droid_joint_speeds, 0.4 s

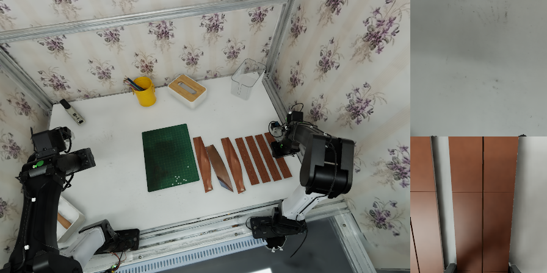R joints -17 99 52 -36 -2 -25, 289 -379 16, 13 1 -99, 15 -99 1, 35. L joints 15 61 52 -50 0 0, 258 374 176, 50 14 -85, 26 -96 0, 56. Camera -96 -36 877, 50 -3 -86, -9 -100 -1

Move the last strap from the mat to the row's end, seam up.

[-0.03, 0.01, 0.01, 0.00, -0.02, -0.02, 0.44, 0.00, 0.00, 0.00, 0.00, 0.00, 0.00, 0.36]
